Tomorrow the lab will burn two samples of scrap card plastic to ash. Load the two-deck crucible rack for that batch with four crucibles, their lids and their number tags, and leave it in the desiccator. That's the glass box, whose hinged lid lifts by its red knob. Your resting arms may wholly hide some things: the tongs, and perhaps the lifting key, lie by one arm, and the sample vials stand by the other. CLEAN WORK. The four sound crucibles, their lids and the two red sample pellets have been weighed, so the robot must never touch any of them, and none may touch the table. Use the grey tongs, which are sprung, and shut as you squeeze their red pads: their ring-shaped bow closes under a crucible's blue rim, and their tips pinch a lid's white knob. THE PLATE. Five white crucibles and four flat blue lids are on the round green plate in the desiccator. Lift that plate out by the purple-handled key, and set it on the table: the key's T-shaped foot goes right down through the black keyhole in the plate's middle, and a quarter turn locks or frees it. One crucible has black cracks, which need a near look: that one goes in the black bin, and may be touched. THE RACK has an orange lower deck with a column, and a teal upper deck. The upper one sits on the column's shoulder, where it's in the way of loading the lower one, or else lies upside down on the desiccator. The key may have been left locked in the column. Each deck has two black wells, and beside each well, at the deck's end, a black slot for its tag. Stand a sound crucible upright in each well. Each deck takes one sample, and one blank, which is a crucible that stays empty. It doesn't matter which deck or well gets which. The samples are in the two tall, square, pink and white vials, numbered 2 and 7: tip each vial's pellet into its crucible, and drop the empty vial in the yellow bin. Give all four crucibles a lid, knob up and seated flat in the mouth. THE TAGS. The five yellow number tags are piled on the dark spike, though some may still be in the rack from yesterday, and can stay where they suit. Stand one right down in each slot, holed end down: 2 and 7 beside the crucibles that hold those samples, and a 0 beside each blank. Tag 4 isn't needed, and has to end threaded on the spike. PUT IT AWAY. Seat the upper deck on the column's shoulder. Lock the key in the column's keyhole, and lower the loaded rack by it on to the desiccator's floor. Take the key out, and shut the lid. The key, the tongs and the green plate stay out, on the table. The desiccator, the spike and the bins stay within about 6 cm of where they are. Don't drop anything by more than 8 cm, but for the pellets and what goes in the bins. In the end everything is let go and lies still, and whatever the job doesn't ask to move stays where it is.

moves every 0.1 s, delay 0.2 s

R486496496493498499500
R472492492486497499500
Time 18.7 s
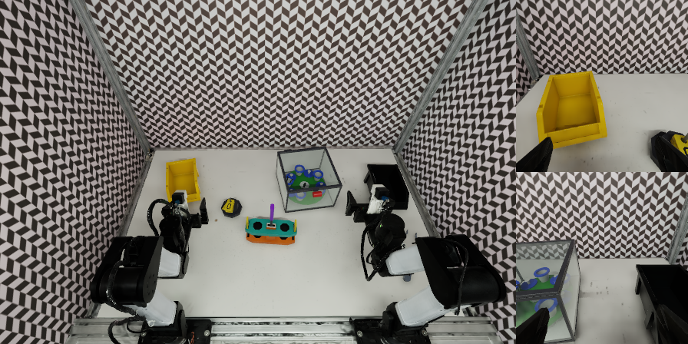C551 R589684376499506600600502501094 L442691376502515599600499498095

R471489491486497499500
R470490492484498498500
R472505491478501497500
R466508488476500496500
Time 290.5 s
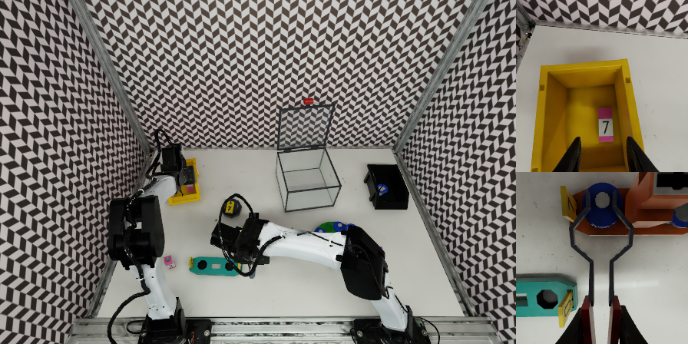C551 R496704331503595530600499494027 L430698409491572569599501513042

R509442498
R519434497
R530434497499499496500
R550446496498500494500
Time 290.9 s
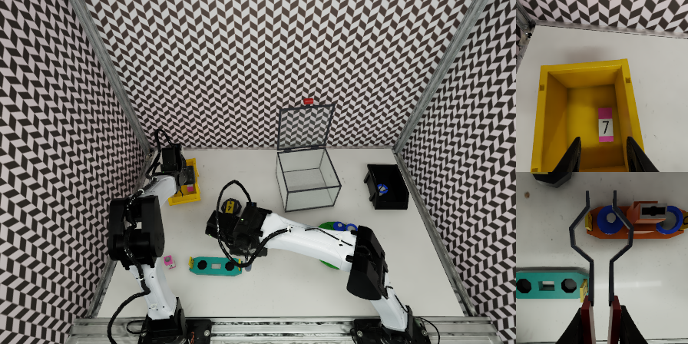C551 R494688332499595531600503494027 L430698409491572569599501513042

R562450496498499495500
R567461497499500497500
R565470499
R558482499
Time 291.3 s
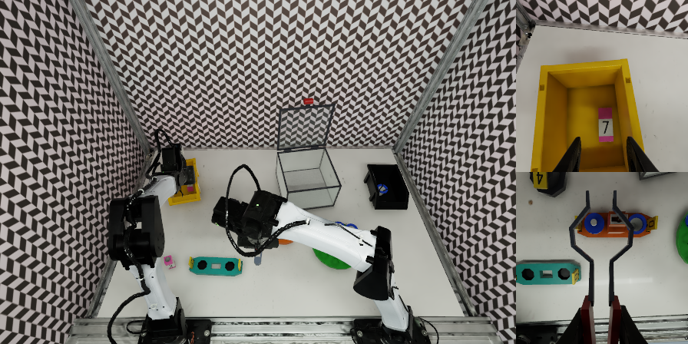C551 R504675331503595530600499494027 L430698409491572569599501513042

R536490500
R531498501501498502500
R531503502501498503500
R541507501501498503500
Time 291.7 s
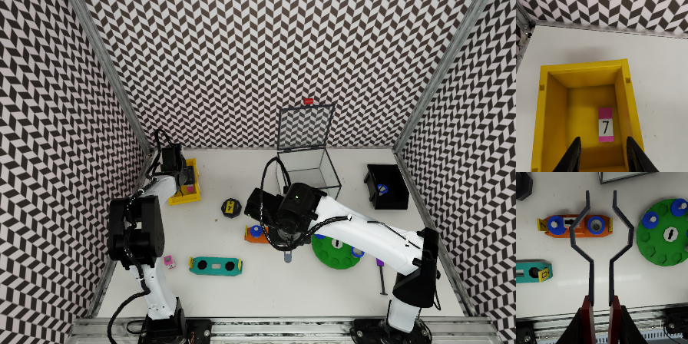C551 R521671330506596529600496493027 L430698409491572569599501513042

R529498503502498504500
R526500503503498505500
R525508503503498505500
R534518502502498503500
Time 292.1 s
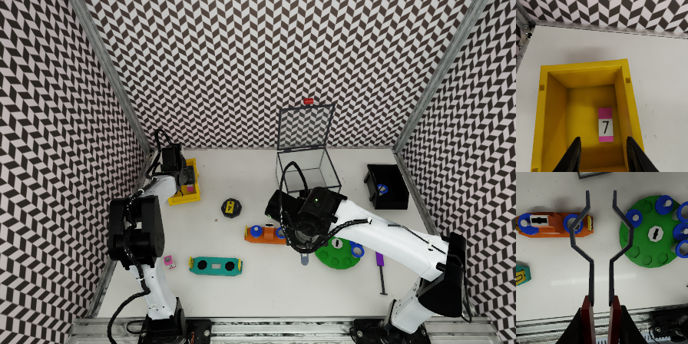C551 R533675330507596527600494493027 L430698409491572569599501513042

R525509503503499504500
R520510504504498505500
R517515505504498506500
R524525503503498504500
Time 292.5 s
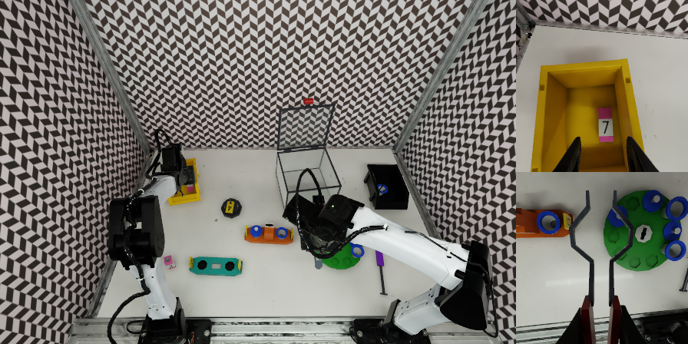C551 R542681330508596526600494493027 L430698409491572569599501513042

R517515504503499504500
R510516505504498505500
R505518506504498506500
R508523504503498505500
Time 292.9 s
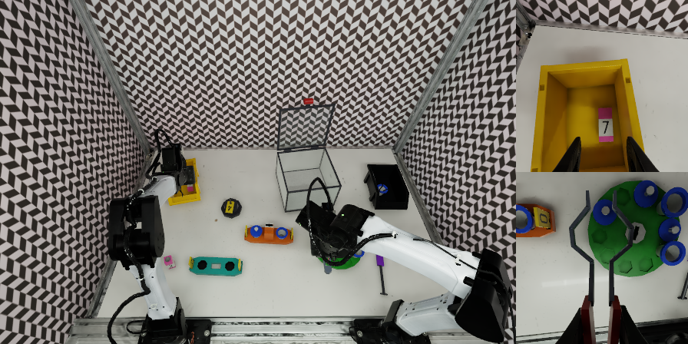C551 R550690329508596526600494493027 L430698409491572569599501513042

R507520505503499504500
R502510507504498505500
R499506507504499505500
R498505506504499505500
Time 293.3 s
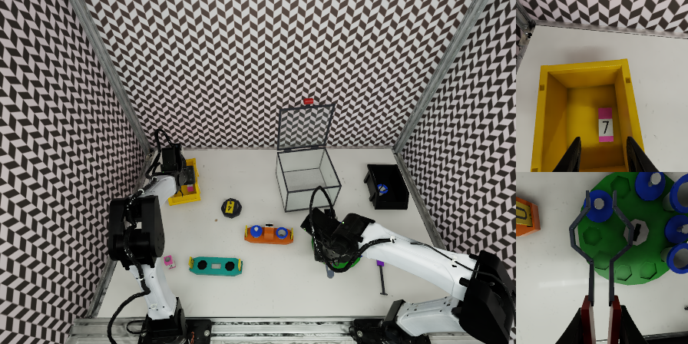C551 R553699328508596525600494494027 L430698409491572569599501513042

R499506504504499504500
R499506503503499504500
R499504503503500503500
R499503504503500503500
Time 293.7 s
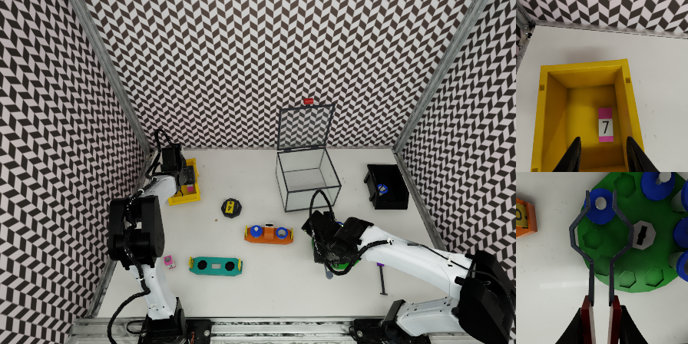C551 R553703329506596526600495495027 L430698409491572569599501513042

R500504504503500503500
R501506503502500502500
R501503503
R500500503
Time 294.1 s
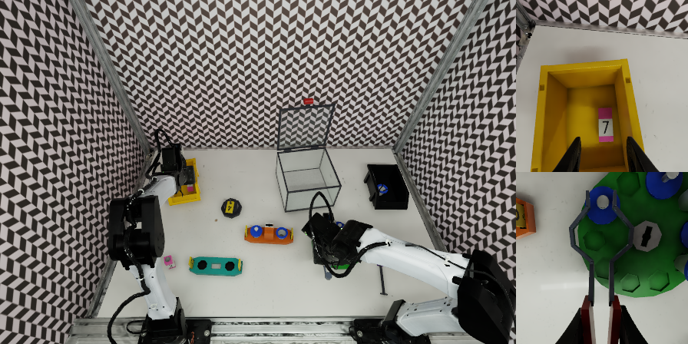C551 R553705329505596527600497495027 L430698409491572569599501513042

R500499503
R501499502
R502499502
R502499501
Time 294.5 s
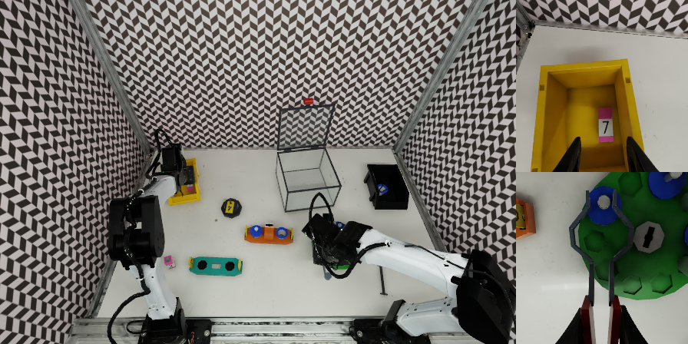C551 R553705330504596528600497495027 L430698409491572569599501513042

R502499501
hold
R500498501
R499497501
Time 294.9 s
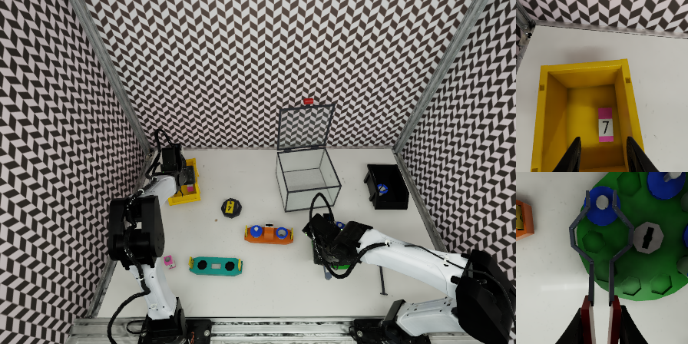C551 R553706330504596528600497495027 L430698409491572569599501513042

R500498500
hold
hold
hold
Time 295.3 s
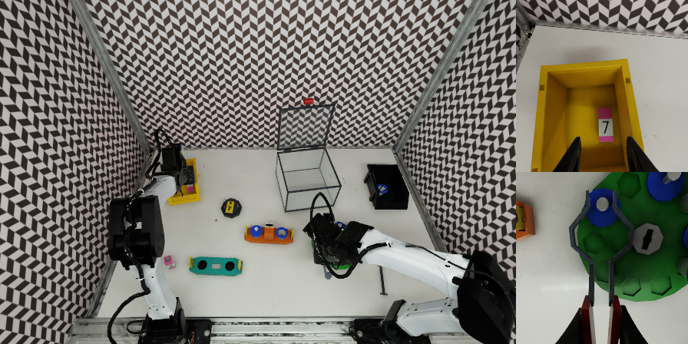C551 R553705330504596529600498495027 L430698409491572569599501513042

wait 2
R500503500
R501506500
R501507500
R500505500
R499502501
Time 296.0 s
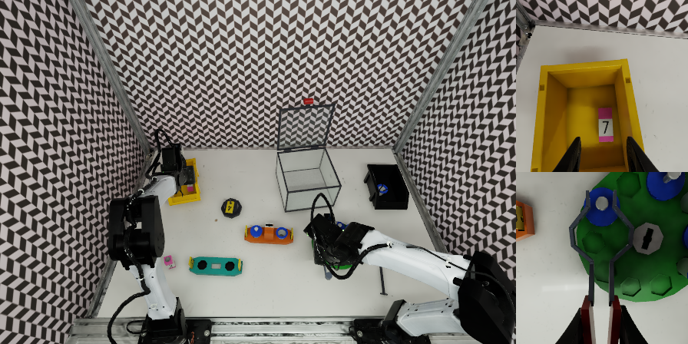C551 R554706330503596529600498495027 L430698409491572569599501513042

hold
hold
hold
R500504500
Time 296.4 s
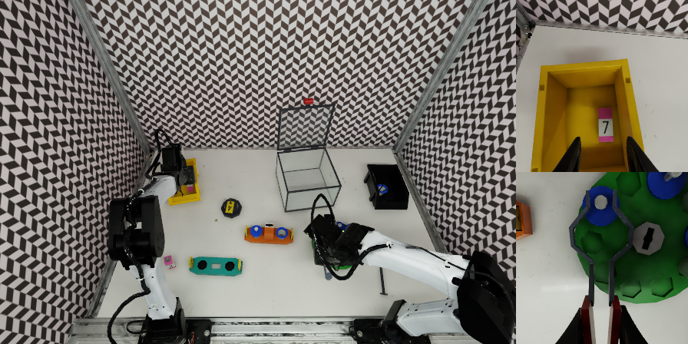C551 R554707330503596529600498495027 L430698409491572569599501513042

R500507500
R500509499
R500510500
R499511500
R499510500
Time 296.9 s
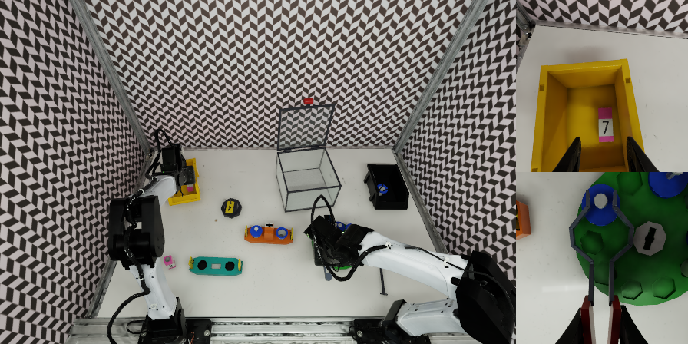C551 R554708330503596529600499495027 L430698409491572569599501513042

R499508500
R499505501
R499503501
R500503500
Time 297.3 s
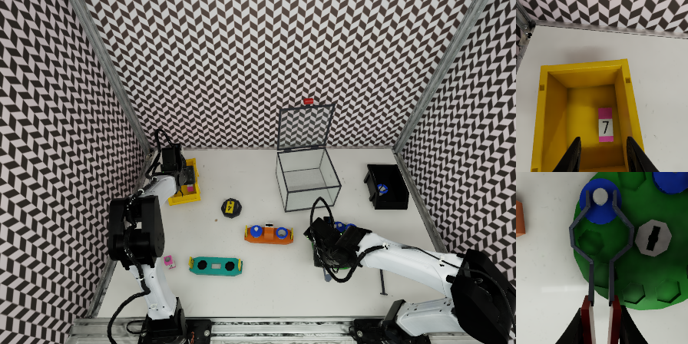C551 R554710330503596529600499495027 L430698409491572569599501513042

R500503499
R500503499
R500502499
hold
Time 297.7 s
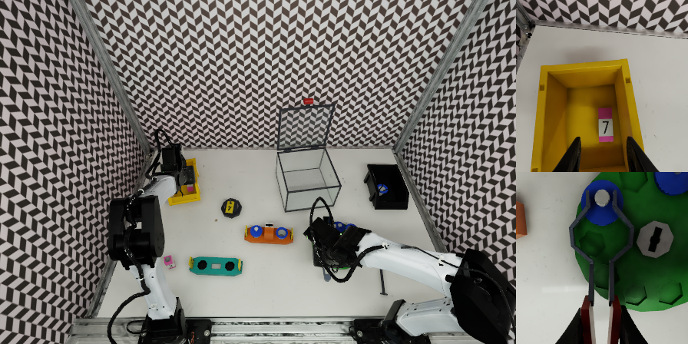C551 R553710330503596529600499495027 L430698409491572569599501513042

hold
hold
R500500500499500500492
R500500500499500500492
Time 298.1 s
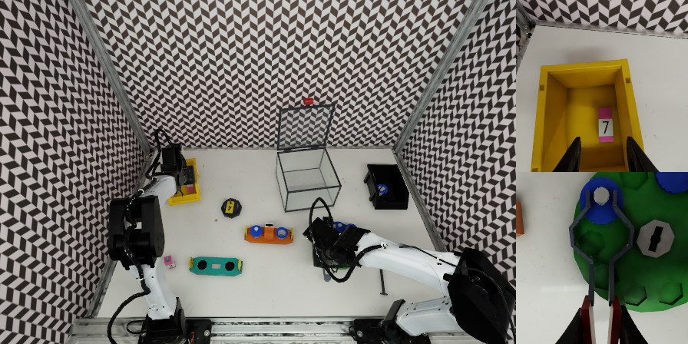C551 R554711330503596529600498495027 L430698409491572569599501513042

R500500500499500500495
hold
hold
hold
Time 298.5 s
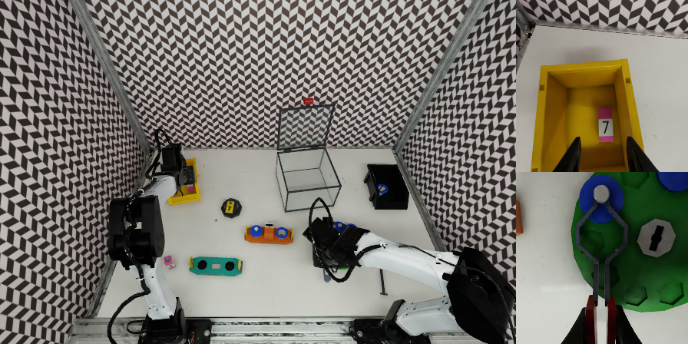C551 R554711330503596528600498495021 L430698409491572569599501513042

R500488500
R500477500
R497454501
R496436502
R493424500
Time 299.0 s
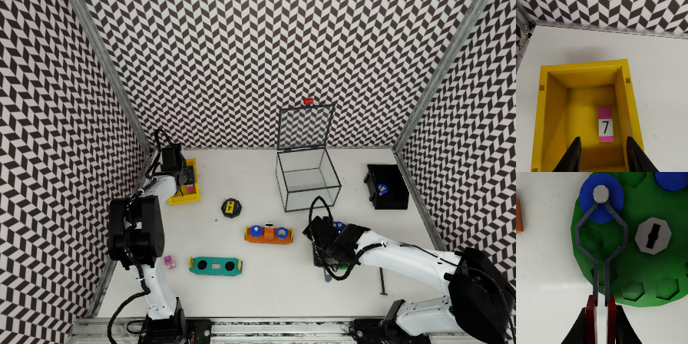C551 R553708329504596527600497495021 L430698409491572569599501513042

R492423496
R485433491
R475442488498501496500
R469469489497502495500
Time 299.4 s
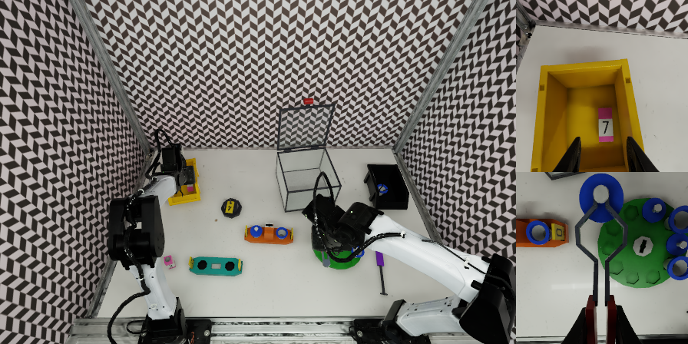C551 R548684333499595531600502495021 L430698409491572569599501513042

R468490491498503494500
R469502493499504495500
R479502497501504496500
R479507500503504499500
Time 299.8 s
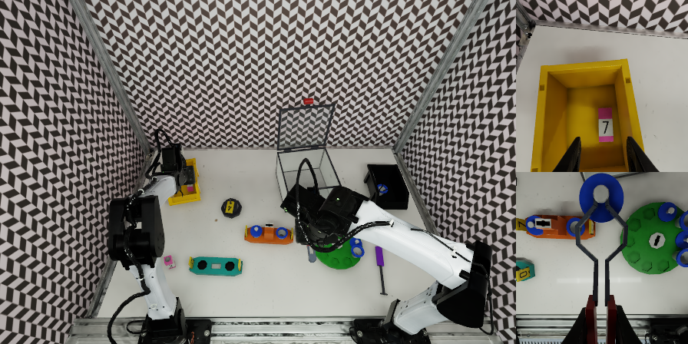C551 R535674331500596527600500498021 L430698409491572569599501513042

R477514502504504500500
R470522503504503500500
R474519504504502501500
R478523505504502502500
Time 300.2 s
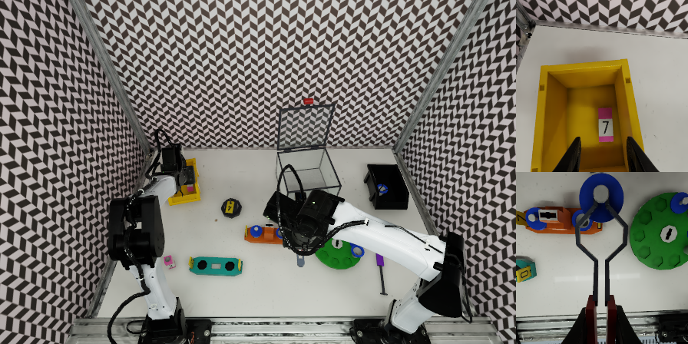C551 R528679329504597525600497496021 L430698409491572569599501513042

R484523505505502503500
R487528503504502501500
R488529502504502500500
R489523502504501500500
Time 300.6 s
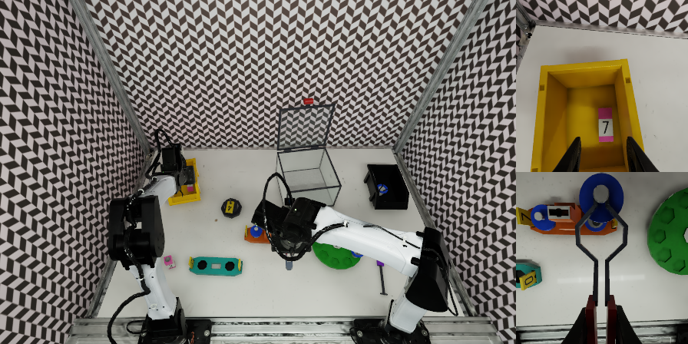C551 R522686330503597525600498495021 L430698409491572569599501513042

R492517503504501501500
R495514503504501501500
R497513502504501500500
R499513502504501500500
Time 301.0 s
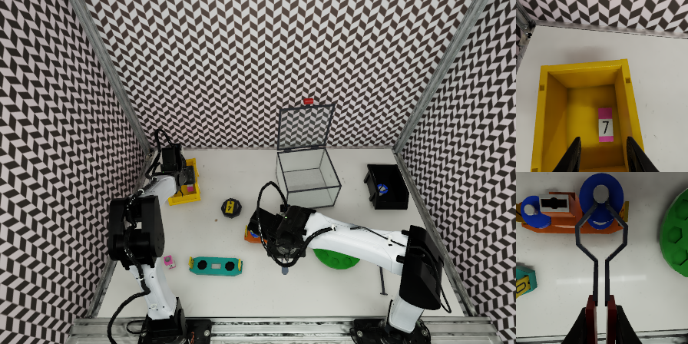C551 R520693330503597525600498495021 L430698409491572569599501513042

R499512502504501499500
R499512501503501499500
R499511501503501499500
R500510501503501499500
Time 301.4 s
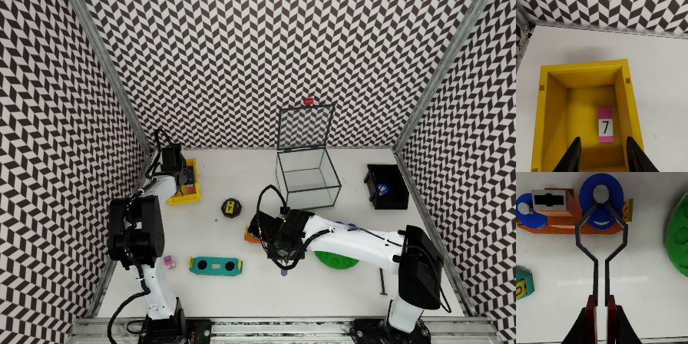C551 R519697330503597526600499495021 L430698409491572569599501513042

R500508500503501499500
R500505501503501499500
R500504501503501499500
R501503500503501499500
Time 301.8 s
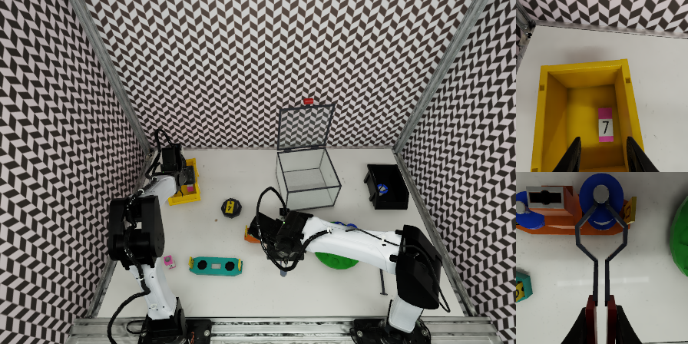C551 R519699330502596526600499495021 L430698409491572569599501513042

R501503500503501498500
R501503500502501498500
hold
hold
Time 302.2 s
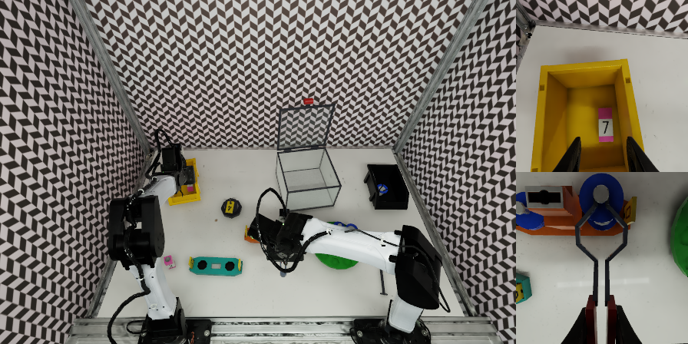C551 R519699330503596527600499495021 L430698409491572569599501513042

hold
hold
hold
hold
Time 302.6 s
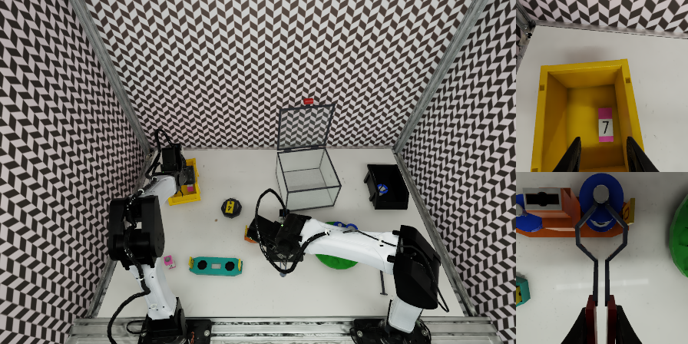C551 R519700331504596529600498494021 L430698409491572569599501513042

R500503498
R500506497
R500509496
R500509496
R499509497
R498509497
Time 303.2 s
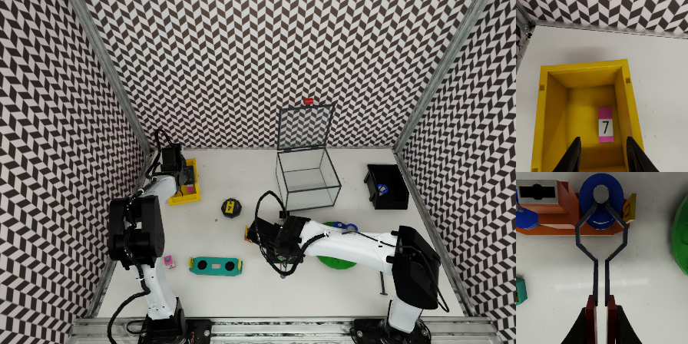C551 R519701330504596528600497494021 L430698409491572569599501513042

R499508498
R499505499
R500502500
hold
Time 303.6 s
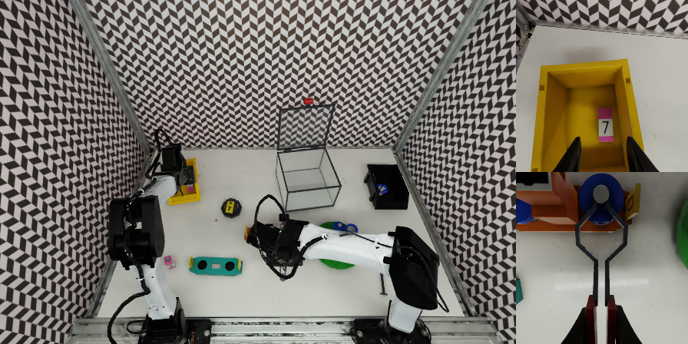C551 R519704329504596528600497494021 L430698409491572569599501513042

hold
hold
R500504500
R500506500
R500508500
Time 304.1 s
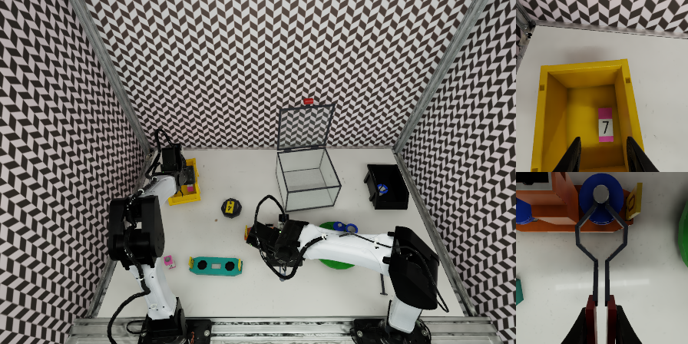C551 R519704329504596529600498494021 L430698409491572569599501513042

R500508500
R500506500
R499503500
hold
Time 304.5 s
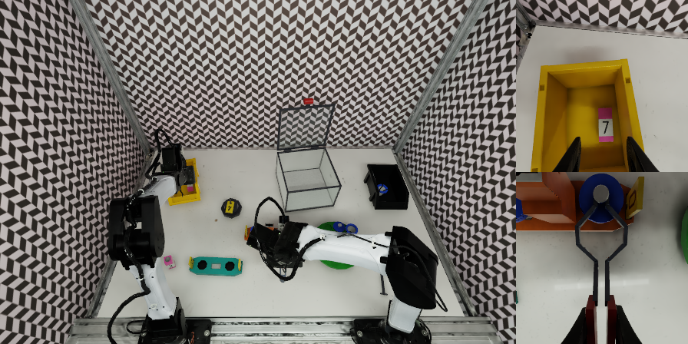C551 R519706329504596528600498494021 L430698409491572569599501513042

hold
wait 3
R500501499500500500506
R500501499500500500506
hold
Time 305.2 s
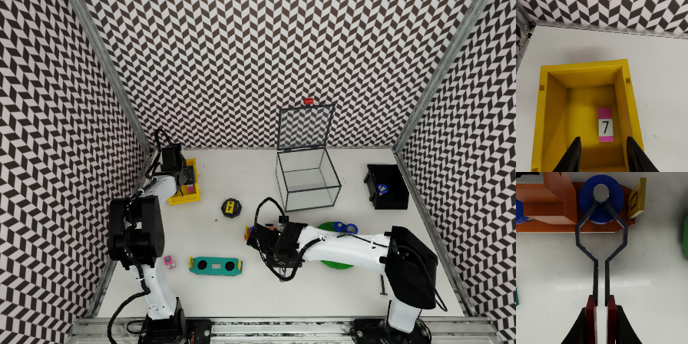C551 R519707329504596529600498494022 L430698409491572569599501513042

hold
hold
hold
R500489500 L503495494498508501507
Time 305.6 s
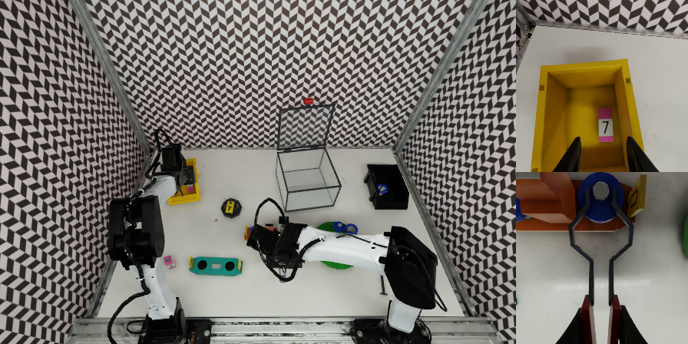C551 R519707329504596529600498494027 L430698409491572569599501513042

R500479500 L507490487497515502507
R499468501 L511487477495522503509
R498458502 L514484469495525504506
R501450501501498502500 L515488465495524504507
R507446499500497501500 L517497464494522504505
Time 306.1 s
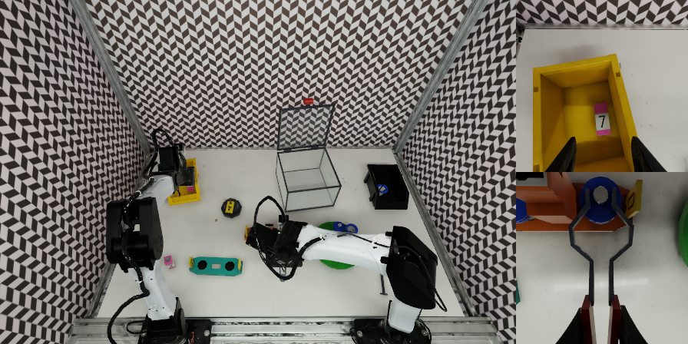C551 R519704329505596529600497494027 L432695406498573568600502500052

R510441498500496501500 L516504465493521503500
R510449498500496501500 L512507472494516502500
R517452498500495501500 L512505472494515502500
R525454497499494500500 L512503470495515502500
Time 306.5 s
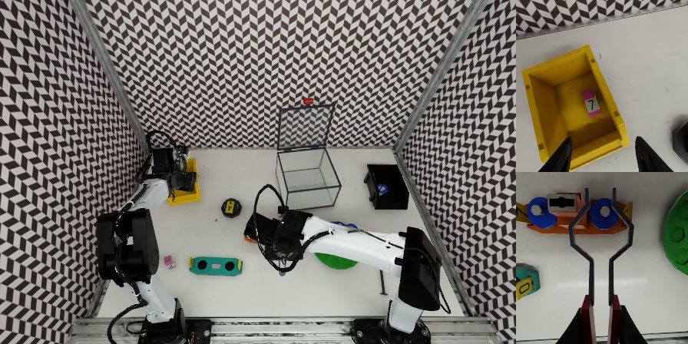C551 R518691329503596529600498495027 L436692398509575566598506480058

R529450496499493500500 L514502466495517503500
R524455498500494502500 L512501471495514502500
R530461497500493502500 L512502471495514502508
R537469495499492502500 L513504469495515502508
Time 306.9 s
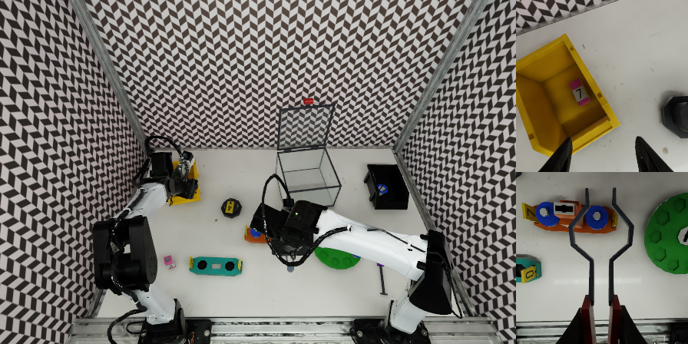C551 R523680328503596529600497500027 L439692391515577562594508467058

R544471494499490501500 L515506464494517502500
R538478493499491501500 L513505469494514501500
R538485492499490500495 L513504470495515501500
R540493492498489500495 L514506468494515501500
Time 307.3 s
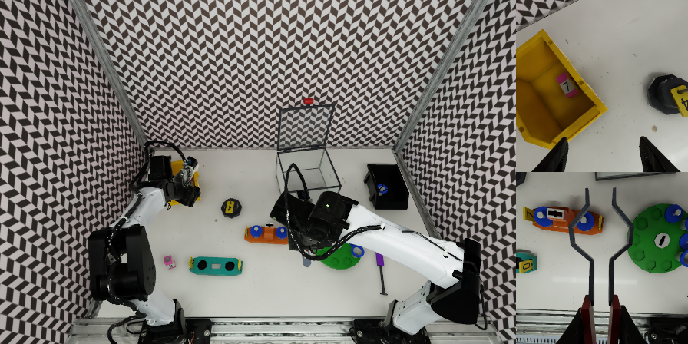C551 R533672328500595530600498505027 L442691384520579558588510455066

R546496493498489500500 L516507463494517501500
R536494494499490502500 L514506468494514500500
R533496493499489503500 L516506467494515500507
R534502493499488502500 L517507466494516501507
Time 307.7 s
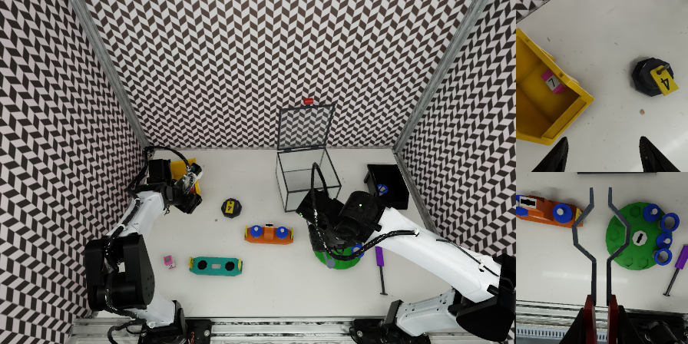C551 R546670326500596528599496511024 L444691377525581553582511443066

R539507493499488502500 L518508462493517501500
R530503495500489503500 L516507467494515501500
R526504495501488504500 L517507467494515500500
R526509496501487504500 L517509465493516500500
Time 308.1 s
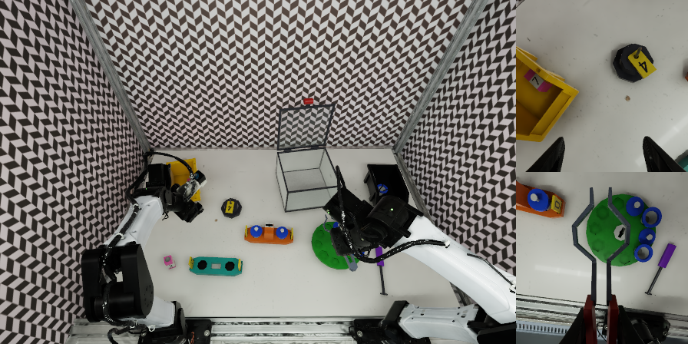C551 R560673324500596526598496517024 L447691370529583547574512433072

R532515495501487504500 L519509460493517500500
R523509497502488504500 L517508466494515500500
R519510498503486504500 L517508465493515500506
R519514499503485504500 L517509465493516500506
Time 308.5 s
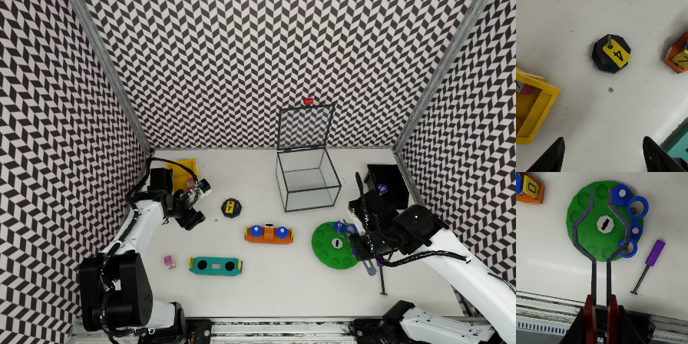C551 R572678322498597525597496522024 L450692363533585541564512424072

R526521498502486504500 L518510461492517501500
R518514499503487504500 L516509465493514500500
R511517501504484505500 L515509465493515500500
R509522503505483505500 L515510464493516500500
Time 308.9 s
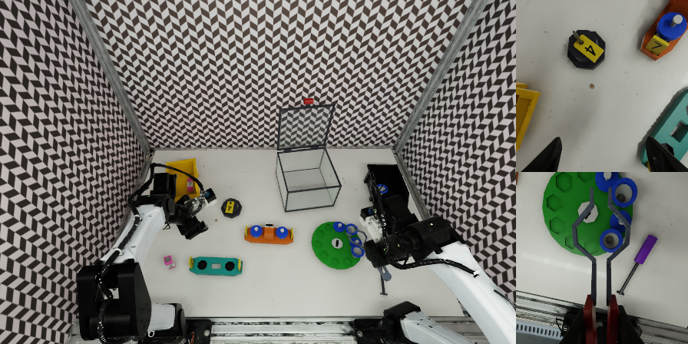C551 R582684321497597522596496527024 L454693356535587534553512416078

R513530502504485505500 L517512460492517500500
R508521504505487504500 L515510465492514500500
R500522507507487504500 L516512461492517500500
R496525509508489504500 L517515457491520501500
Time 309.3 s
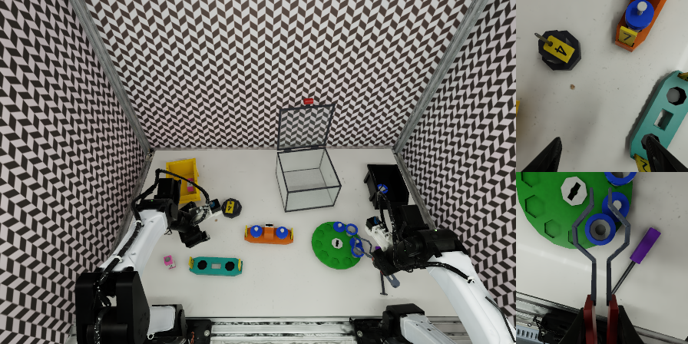C551 R589694318494598519594499534024 L457695349537589527540511409078

R495521508507492504500 L515515461491517501500
R495508509507494504505 L514516461491517501500
R494495512508496504505 L511517465492517501500
R494493510507497504500 L511518464492517502500
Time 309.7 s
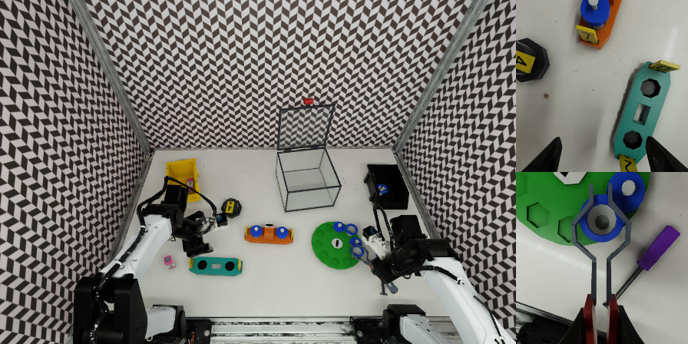C551 R590704317492598518591499542024 L461698341539591518525508403078

R495494507505498504500 L507513471493512501500
R495494505505498504500 L505513476493510501500
R495495504504498504500 L503514479493509501500
R496496503503498503500 L503516479493509501500
